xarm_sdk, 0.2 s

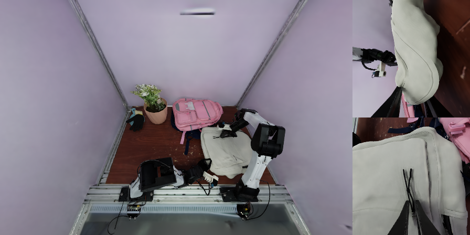R 355 -283 86, -13 58 -81, 99 -1 -17, 10. L 172 -149 68, 58 -77 -26, -14 22 -96, 34. Camera -51 61 790, 64 1 -77, 0 -100 -1
right.set_servo_cartesian([354.9, -282.7, 86.0, -168.0, -34.4, 82.3])
right.set_gripper_position(97)
left.set_servo_cartesian([171.6, -148.7, 68.5, -105.2, 1.2, -143.3])
left.set_gripper_position(334)

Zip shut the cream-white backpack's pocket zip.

right.set_servo_cartesian([364.7, -283.6, 87.9, -169.9, -34.7, 82.1])
right.set_gripper_position(50)
left.set_servo_cartesian([170.6, -142.2, 51.1, -109.3, 2.4, -142.9])
left.set_gripper_position(0)
